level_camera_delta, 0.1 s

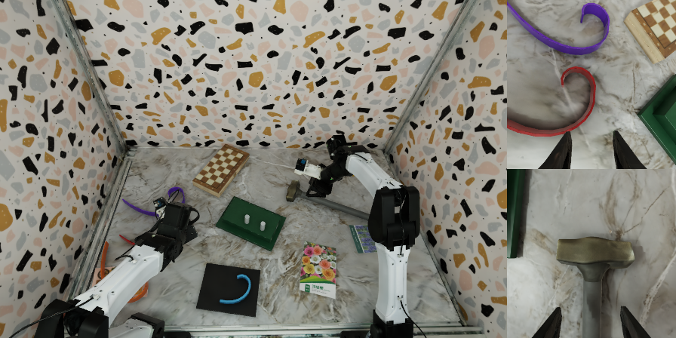R 243 809 612, -41 90 15, 33 0 94, 56. L -192 788 423, -8 77 63, 86 -27 44, 38. Camera 882, 3 76 65, 100 -4 0

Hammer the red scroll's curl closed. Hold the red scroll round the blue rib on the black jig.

R500500500500500500501 L435516478465463488501
